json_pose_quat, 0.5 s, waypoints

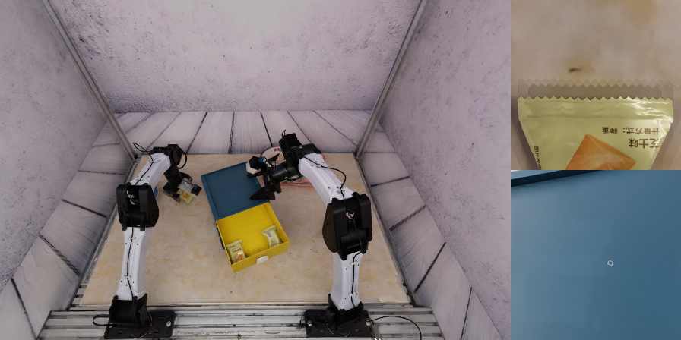R 375 -44 235, -8 85 -51, 99 12 4, 86. L 495 272 24, -1 -6 -100, -91 41 -1, 62. Camera -126 -58 892, 66 0 -75, 0 -100 -1
{"right": {"position": [0.375, -0.044, 0.235], "rotation": [0.359, -0.570, -0.657, -0.339], "gripper": 0.086}, "left": {"position": [0.495, 0.272, 0.024], "rotation": [0.022, 0.543, -0.839, 0.022], "gripper": 0.062}}

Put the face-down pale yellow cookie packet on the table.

{"right": {"position": [0.375, -0.051, 0.206], "rotation": [0.355, -0.601, -0.650, -0.299]}, "left": {"position": [0.354, 0.249, 0.202], "rotation": [0.004, 0.469, -0.881, 0.065], "gripper": 0.063}}
